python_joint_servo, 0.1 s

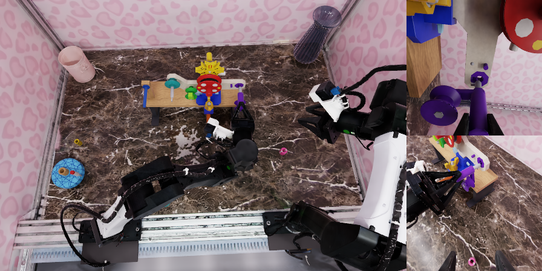R joints -26 73 79 -78 -48 -68, 270 -294 279, 49 59 -64, 77 -64 0, 41. L joints -67 128 80 53 -65 -90, 346 -136 191, 100 -6 0, 0 7 100, 18. Camera 5 -2 879, 34 -1 -94, -4 -100 0
right.servo_j([-0.448, 1.266, 1.373, -1.360, -0.830, -1.183])
right.gripper.move(0.041)
left.servo_j([-1.173, 2.229, 1.389, 0.925, -1.131, -1.568])
left.gripper.move(0.018)

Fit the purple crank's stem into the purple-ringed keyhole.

right.gripper.move(0.040)
left.servo_j([-1.161, 2.224, 1.385, 0.922, -1.117, -1.569])
left.gripper.move(0.003)
